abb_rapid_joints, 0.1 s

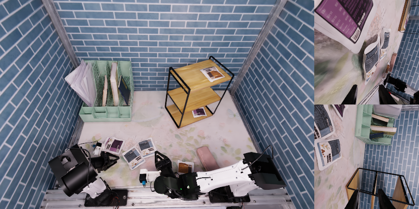R joints 92 89 48 4 64 -57, 143 55 181, 89 37 -26, 24 12 96, 29. L joints 41 86 29 -57 53 26, 174 277 53, 33 -76 -56, 26 -49 83, 30. Camera -141 80 898, 64 -4 -77, -3 -100 2
T_ROB_R: MoveAbsJ [91.8,89.3,47.7,3.8,64.3,-56.5], vmax, fine, tool0;
T_ROB_R: g_MoveTo 28.6;
T_ROB_L: MoveAbsJ [40.8,85.8,28.9,-56.5,52.6,26.0], vmax, fine, tool0;
T_ROB_L: g_MoveTo 29.6;

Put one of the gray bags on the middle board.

T_ROB_R: g_MoveTo 29.7;
T_ROB_L: MoveAbsJ [41.8,84.7,29.3,-61.5,59.1,29.6], vmax, fine, tool0;
T_ROB_L: g_MoveTo 30.0;
